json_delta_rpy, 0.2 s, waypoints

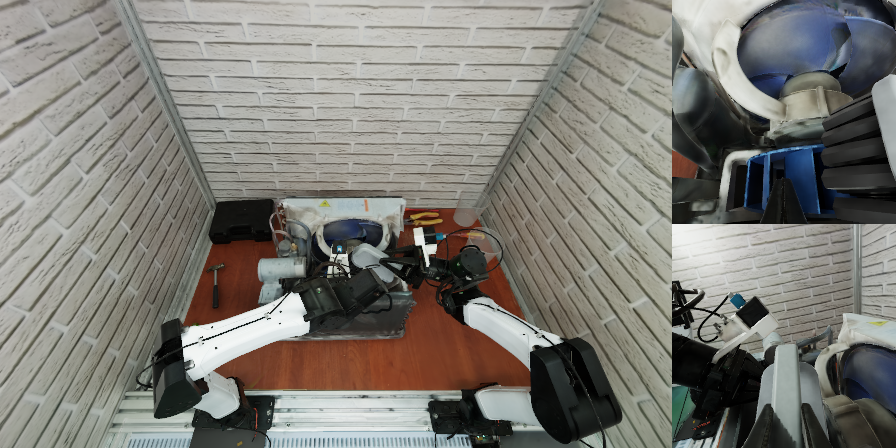R 284 -69 306, 14 98 12, 98 -12 -17, 17. L 269 45 246, 81 1 -58, 1 -100 -1, 0. Camera -95 53 861, 66 0 -75, 2 -100 2

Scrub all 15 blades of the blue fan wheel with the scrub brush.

{"right": {"position": {"x": 0.2, "y": -19.6, "z": -16.8}, "rotation": {"roll": -0.6, "pitch": 2.1, "yaw": -3.2}, "grip": 0.00}, "left": {"position": {"x": -2.7, "y": -4.0, "z": -7.2}, "rotation": {"roll": 0.4, "pitch": 1.5, "yaw": -1.1}}}
